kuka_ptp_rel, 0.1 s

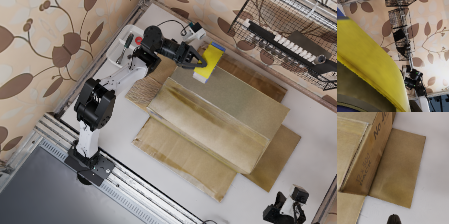R joints -20 54 55 -51 -23 -26, 264 -332 227, 68 17 -71, 24 -97 0, 0. L joints -4 123 92 44 81 -90, 485 102 299, 8 -100 3, -24 1 97, 30. Camera 157 21 1065, 17 12 -98, 54 -84 -1

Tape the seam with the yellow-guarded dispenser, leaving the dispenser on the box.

L: PTP_REL {A1 0.02, A2 0.86, A3 -0.78, A4 2.09, A5 -0.01, A6 -0.49}
L: GRIP(0.0)
